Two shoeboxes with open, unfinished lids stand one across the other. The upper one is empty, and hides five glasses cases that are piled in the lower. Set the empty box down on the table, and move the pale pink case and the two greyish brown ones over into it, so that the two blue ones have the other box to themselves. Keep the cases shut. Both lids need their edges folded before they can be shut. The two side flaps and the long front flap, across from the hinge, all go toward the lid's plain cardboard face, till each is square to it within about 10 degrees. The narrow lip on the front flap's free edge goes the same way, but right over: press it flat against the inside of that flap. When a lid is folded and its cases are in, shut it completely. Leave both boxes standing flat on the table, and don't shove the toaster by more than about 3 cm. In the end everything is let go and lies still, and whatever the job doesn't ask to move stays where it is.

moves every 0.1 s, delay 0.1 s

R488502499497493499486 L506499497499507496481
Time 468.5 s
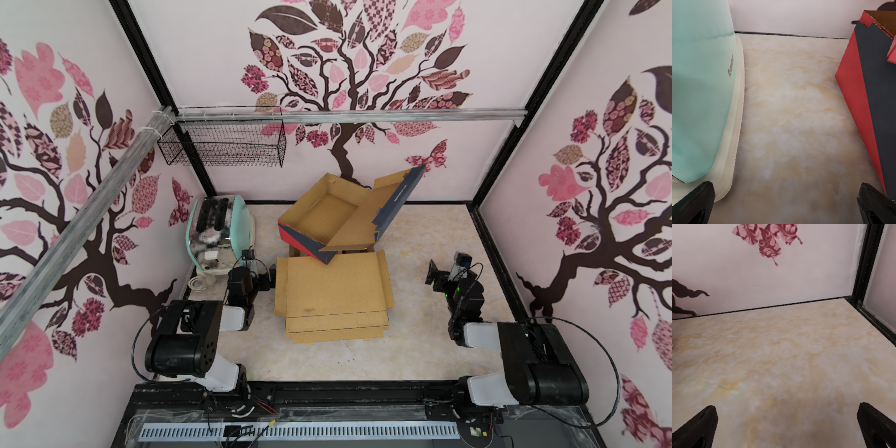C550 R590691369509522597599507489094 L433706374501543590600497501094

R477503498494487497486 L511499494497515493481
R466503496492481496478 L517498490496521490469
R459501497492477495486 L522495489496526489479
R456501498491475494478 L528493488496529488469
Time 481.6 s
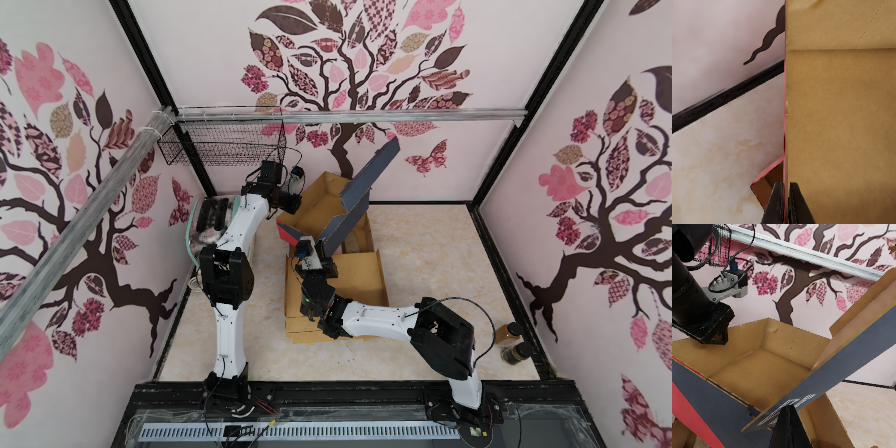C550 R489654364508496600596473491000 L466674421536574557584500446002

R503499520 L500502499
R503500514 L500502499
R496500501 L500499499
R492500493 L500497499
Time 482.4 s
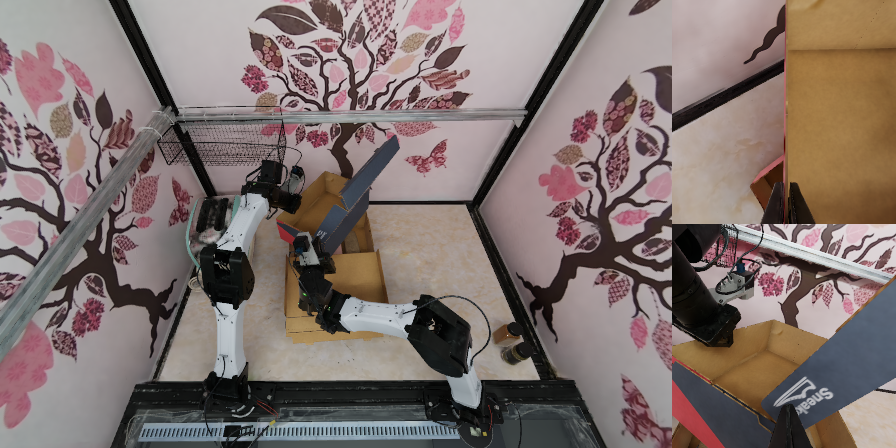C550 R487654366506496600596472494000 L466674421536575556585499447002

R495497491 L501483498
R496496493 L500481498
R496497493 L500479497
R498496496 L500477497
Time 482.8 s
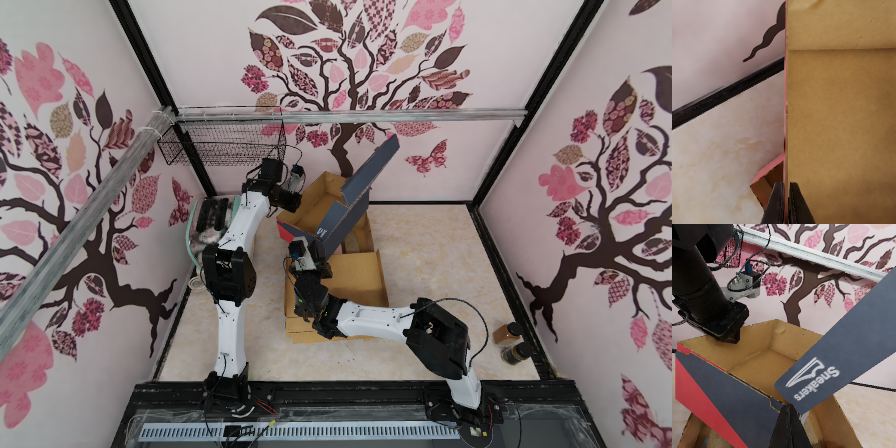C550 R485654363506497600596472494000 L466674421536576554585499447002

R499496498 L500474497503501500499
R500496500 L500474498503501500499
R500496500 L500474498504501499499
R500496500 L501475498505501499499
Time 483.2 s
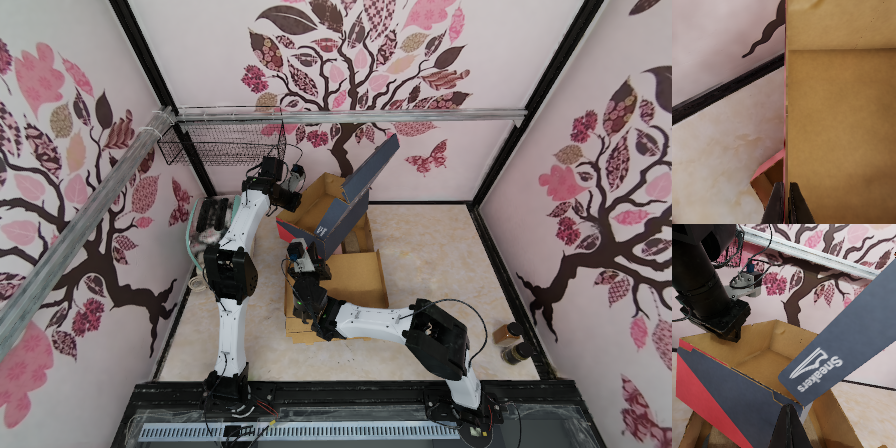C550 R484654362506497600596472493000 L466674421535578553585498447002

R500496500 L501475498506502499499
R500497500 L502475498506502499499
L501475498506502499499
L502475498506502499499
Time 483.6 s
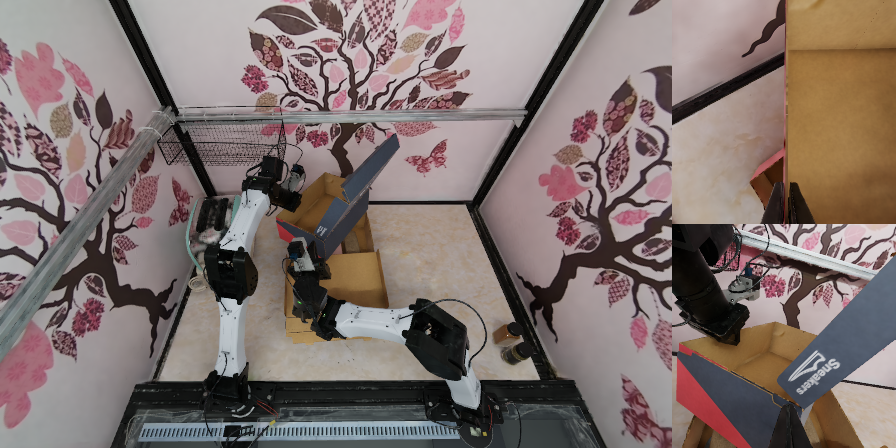C550 R484653362506496600596474493000 L466674421535578552585498447002

L502476498505501499499
L502477499505501499499
L502477500506501499499
L501478503507501498499
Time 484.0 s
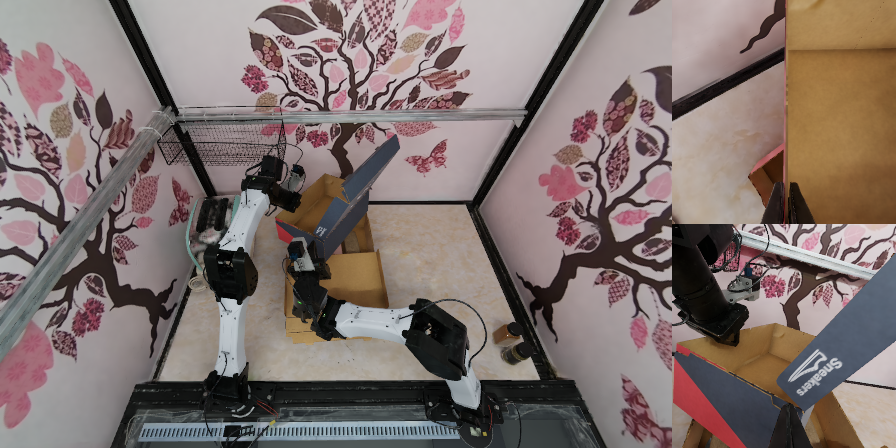C550 R484653362506496600596474493000 L466673419535579551584497446002

L502480505507501498499
L503481509508500498499
L504482511509501498499
L503482511509500498499
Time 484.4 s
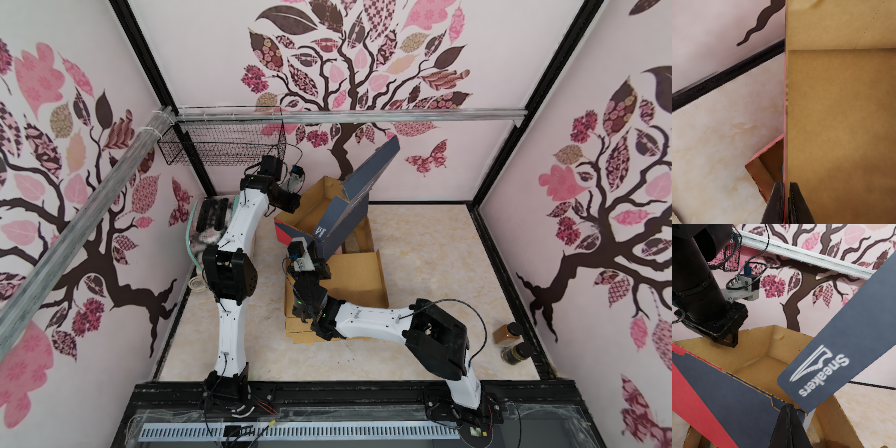C550 R484653362506496600596474493000 L466673417534580549584497446002

L502482511508500498499
L503485509507500498499
L502490507505500499499
L502495505503500499499
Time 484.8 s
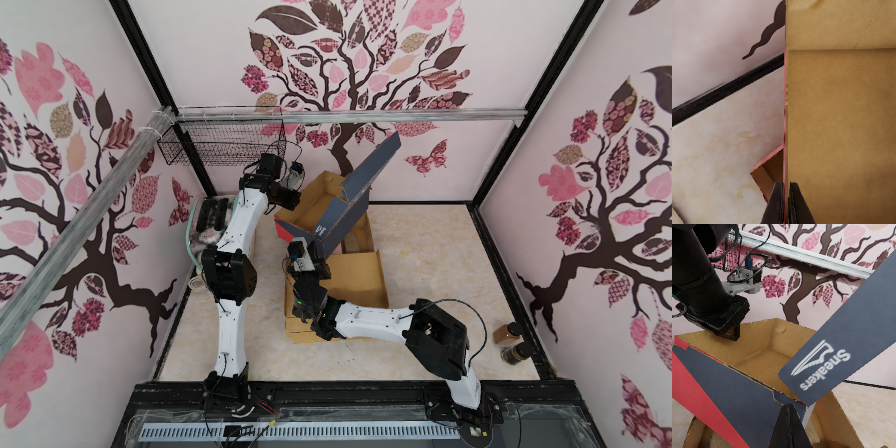C550 R484653362506496600596474493000 L466669419535577553584499446002

L501498502
hold
hold
hold
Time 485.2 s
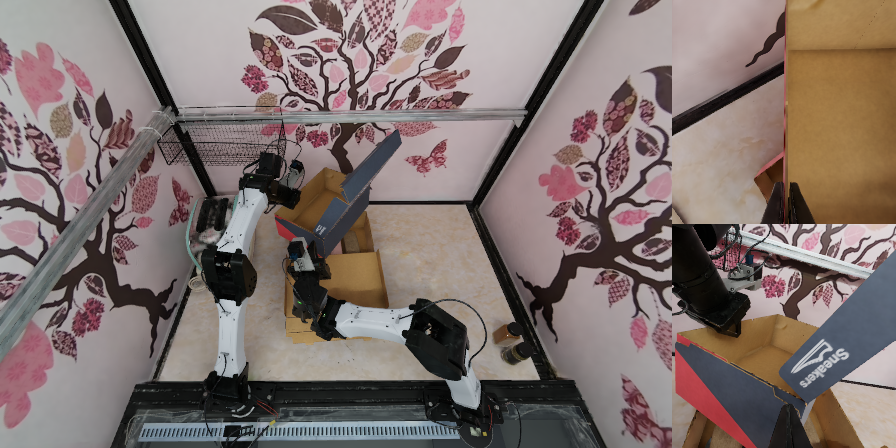C550 R484653362506496600596474493000 L466668420535576555584500446002

hold
R504507487500498494500 L503500497
R508513474500496488500 L506499494
R510516468500495486500 L506499493500499499499
R514508463500495486500 L514499487501498499499
R518496463502495488500 L521500482501496499499
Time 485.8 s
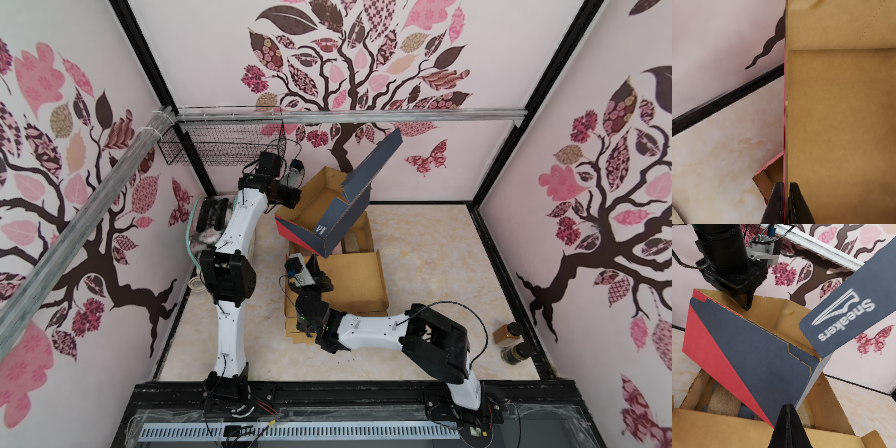C550 R484663355501498600591459498000 L467667419536575556584500446002

R520491467503496491500 L522500483501496499499
R519493468503496491500 L525496482503494499499
R517498470502497490500 L525495482504492499499
R518501468501496489500 L526496478504490499499
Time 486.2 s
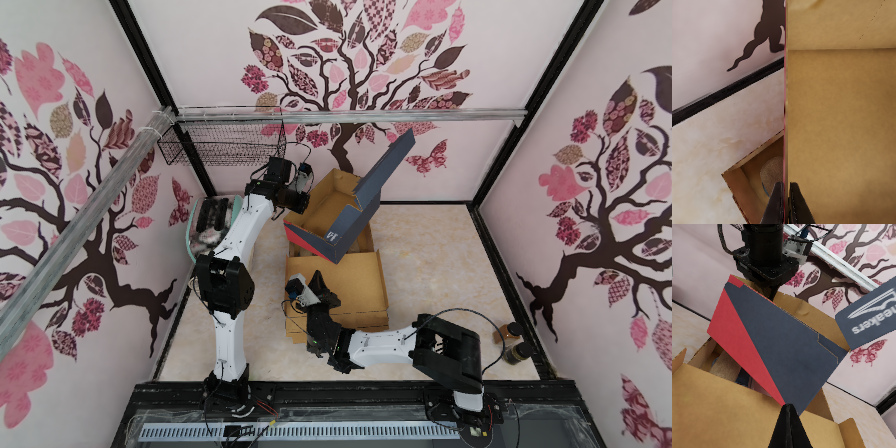C550 R488665344494497600584446503000 L476664411537573557585499447002

R515497476501498493500 L519497486504491499499
R516497477501498493500 L519497487505490499499
R517499476501498492500 L519497487505489499499
R519504470501497489500 L522499482504488499499
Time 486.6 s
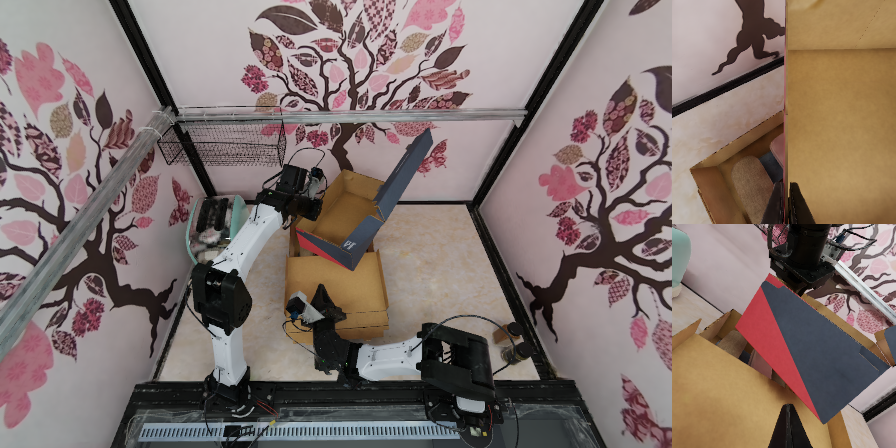C550 R490669336490498599576435507000 L485661403537570561586499450002

R516501476501497492500 L517499487504490500499
R516500477501498492500 L519496486505490499499
R517501476501498491500 L519496486505488499499
R518504471501497490500 L521496482505487499499
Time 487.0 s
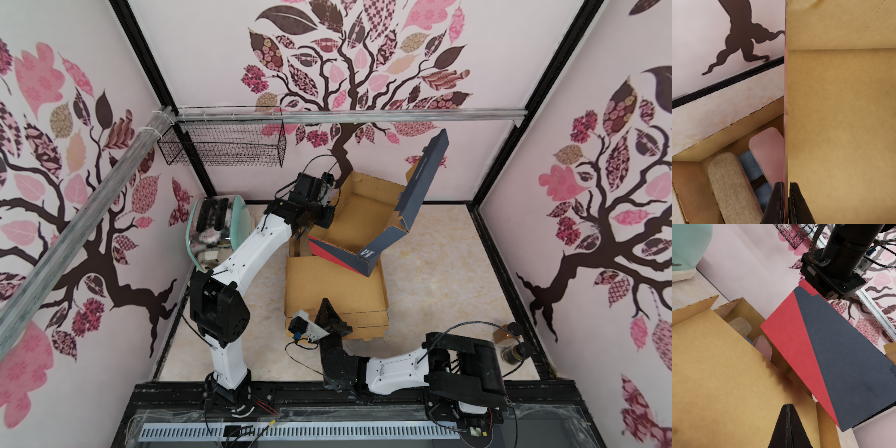C550 R493672327485499599566426510000 L494659395535568565589499454002

R516502477501498492500 L516497488504489500499
R516503478500498492500 L518498487504489499499
R518504478500498491500 L518499486504487499499
R519507472500497489500 L521499483504486499499
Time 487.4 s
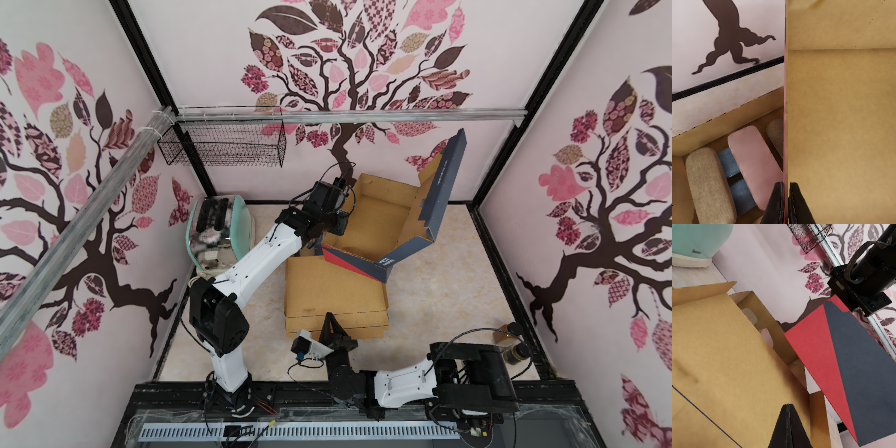C550 R496676318479501598556418512000 L504656387532565569591498459002

R516506479500499490500 L515500487504488500499
R517510482500499489500 L517502486503488500499
R520513483500499488500 L516502486502487500499
R522516480500498486500 L520502483502485500499
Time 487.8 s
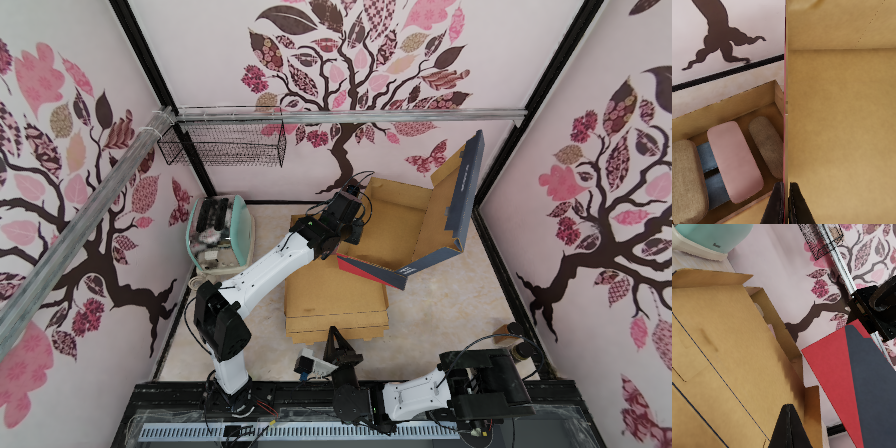C550 R498678311476503597546412514000 L513655380532564570592497461002

R519512485500499490500 L516503489502487501499
R521515490500499489500 L520504489502488500499
R525520494500499488500 L521511490500487501499
R527524492500498486500 L525517487499485503499
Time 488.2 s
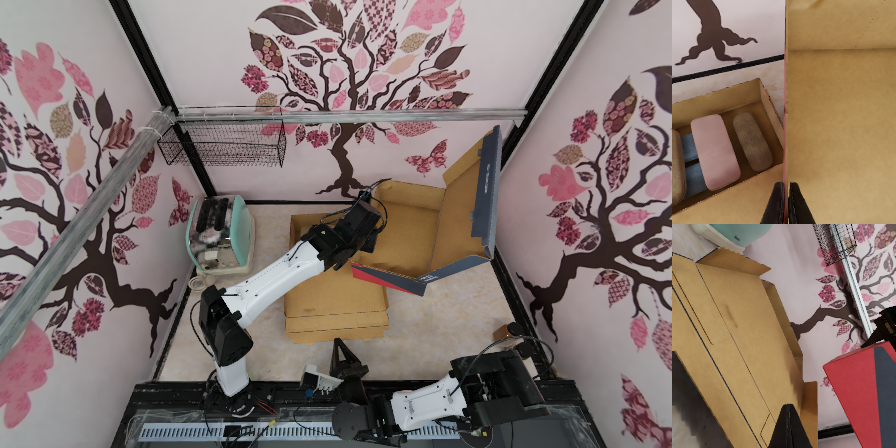C550 R501683305472506596534407516000 L521652372531562572594493466002

R523519495500499490500 L519518492499487504499
R524521499500499489500 L520518489500487504499
R526524503500498488500 L519517488500486504499
R529528504500497487500 L524514486501485503499
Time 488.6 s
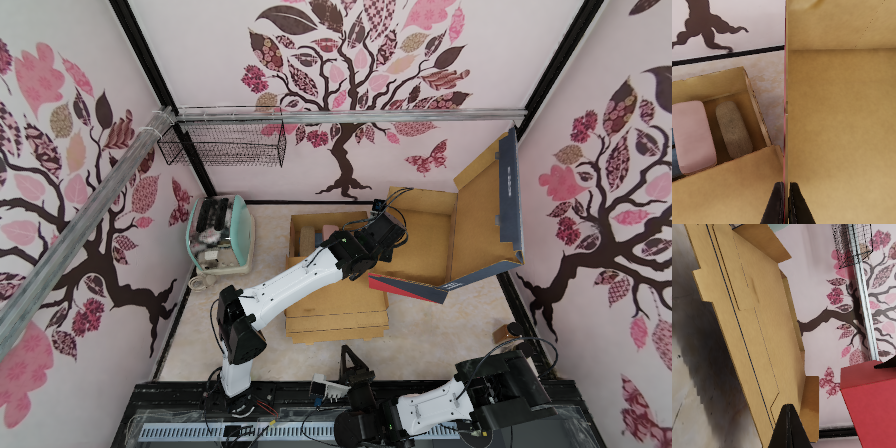C550 R507689303470510595520403516000 L530653365528564572595491471002

R522520502499497491500 L518515491502487504499
R519520502499496491500 L517521488502488504499
R519522503499495490500 L515526488502487504499
R525529505499495486500 L521528485502486503499
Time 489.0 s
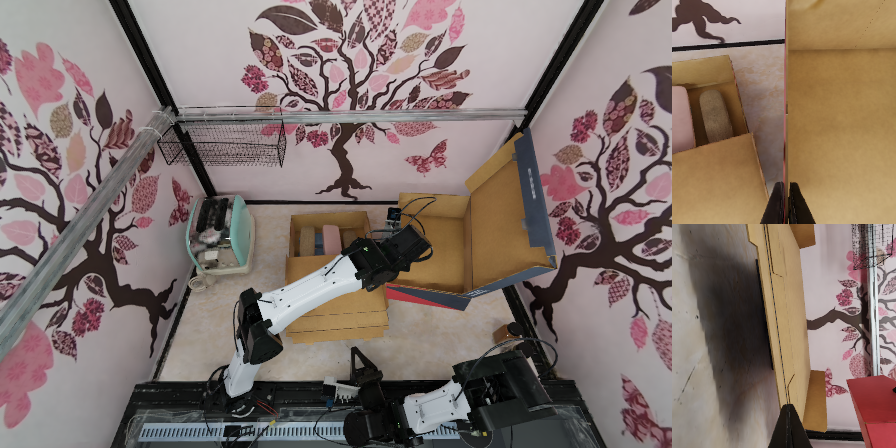C550 R513697304469513594508402516000 L539653357526564572596488476002

R518522504499496490500 L515524492503488504499
R509512503499498495500 L515529491504489504499
R504504502 L513533491504488503499
R505502503 L517536489505487502499
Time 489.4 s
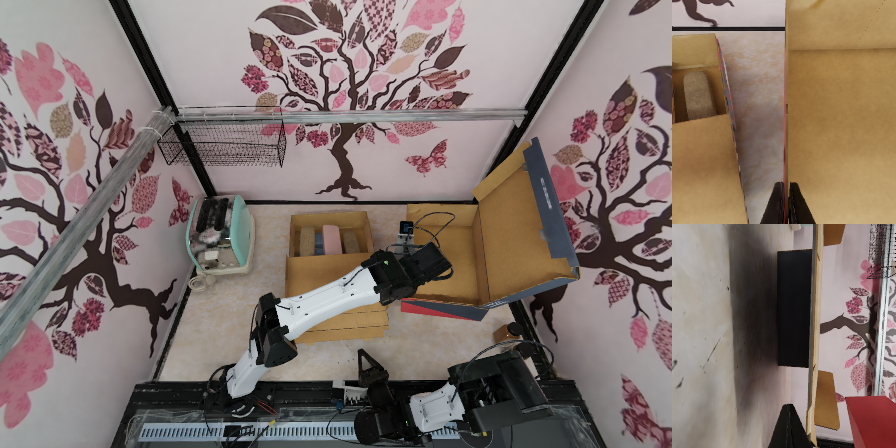C550 R517703304466517593497401517000 L547658350525565572597485481002

R506502503 L512532495506488503499
R506502503 L511538497505490505499
R506502502 L509542501505490507499
R504501502 L507541505505490507499
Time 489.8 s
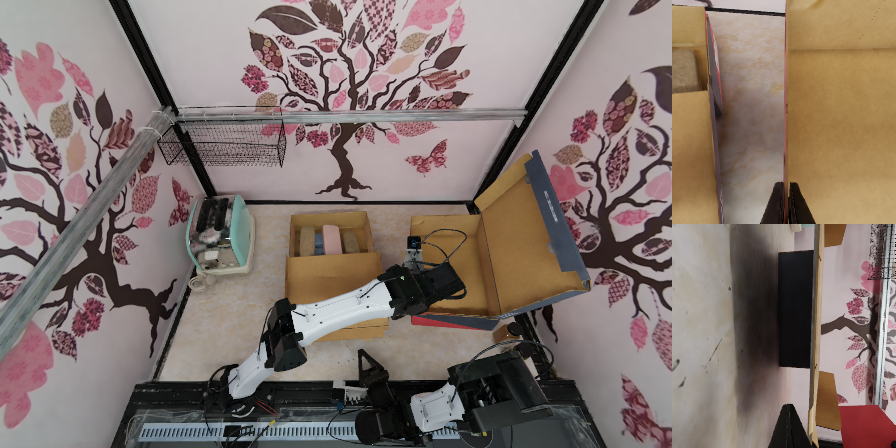C550 R518703304466517592496402517000 L553667344522566571597482486002

R502500502 L504549510504492511499
R501499502 L501554511503494513499
L499547512504494513499
L497549513503495513499
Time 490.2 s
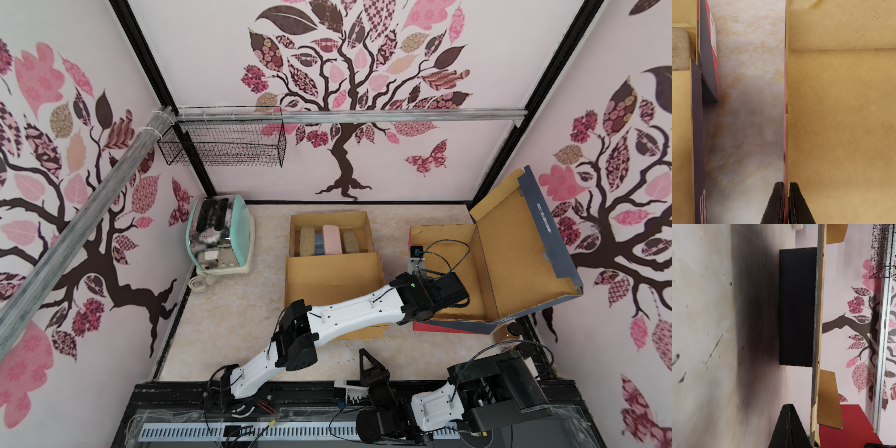C550 R518704305466518593496402517000 L556678345517569570599488489002

L497548514503495513499
L496545514503496512499
L496542513503496511499
L495537513503496510499
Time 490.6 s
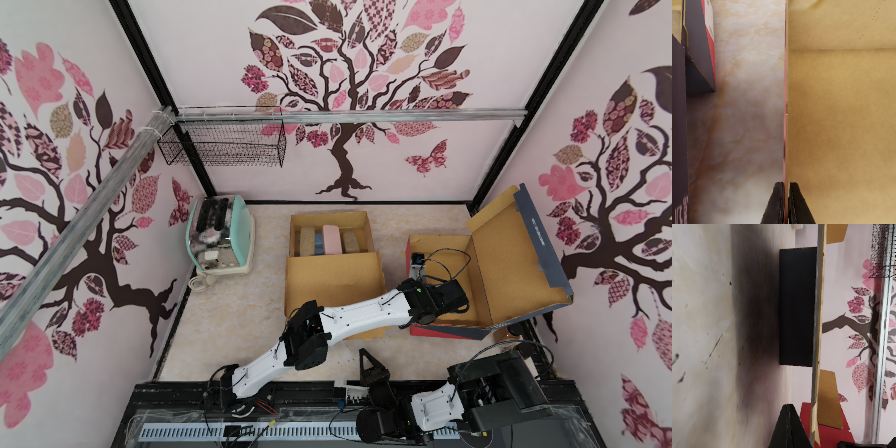C550 R518704305466517593496402517000 L557688345512572568599494489002

L495533512504496509499
L495530512504497509499
L496526511504497508499
L496525511505497508499
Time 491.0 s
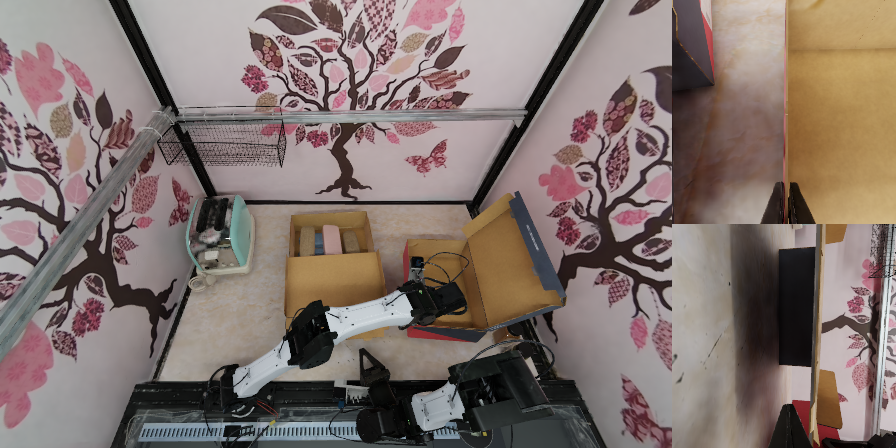C550 R518703305466517593497402517000 L557693346510573567599496489002

L495525511505497508499
L495526511505497508499
L494524511505497508499
L494525511504497509499
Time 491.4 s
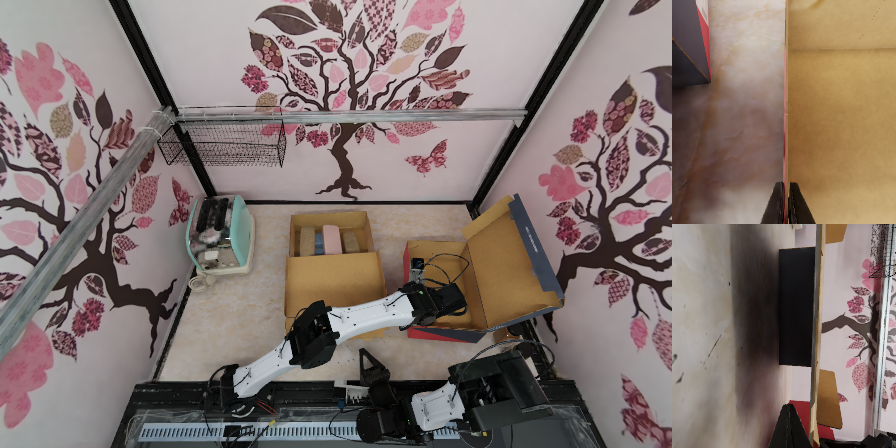C550 R518703305466517593497402517000 L557695346510574567599496489002

L493525510504497509499
L493523510504497509499
L491521509505497509499
L491519509505497509499
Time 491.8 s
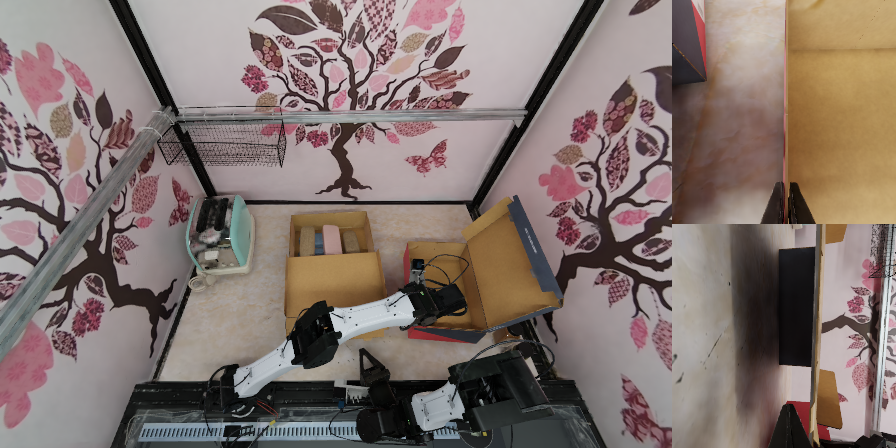C550 R518703305466517593497402517000 L558696346510574567599497489002

L491519510505497509499
L491518509505497509499
L490516509505497508499
L490509508505497507499
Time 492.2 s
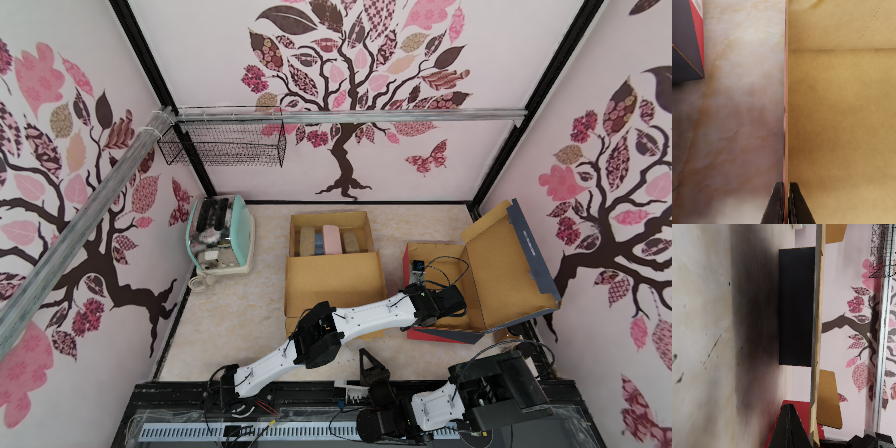C550 R518703305466517593497402517000 L558701347506574567599501490002

L492500507505498504499
L493500507504498504499
L494501505503498503499
L496503502
